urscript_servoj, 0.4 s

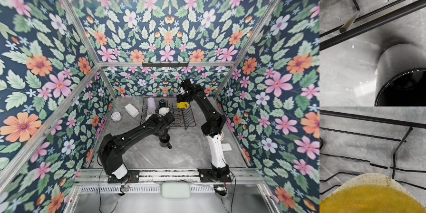R joints 19 138 148 -73 4 9, 534 -137 175, 46 8 -89, 17 -99 0, 83. L joints -49 97 82 -67 -7 -27, 241 61 130, 18 -2 -98, -37 -93 -5, 38. Camera -48 64 801, 63 0 -77, -1 -100 0
servoj([0.3335, 2.4046, 2.5876, -1.2745, 0.0771, 0.1502]) # right
rq_move(33) # right
servoj([-0.8541, 1.6936, 1.4343, -1.1643, -0.1151, -0.4664]) # left
rq_move(154) # left

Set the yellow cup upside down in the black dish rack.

servoj([0.3255, 2.4078, 2.5758, -1.2650, 0.0750, 0.1438]) # right
rq_move(142) # right
servoj([-0.8575, 1.6886, 1.3551, -1.0849, -0.1162, -0.4736]) # left
rq_move(152) # left
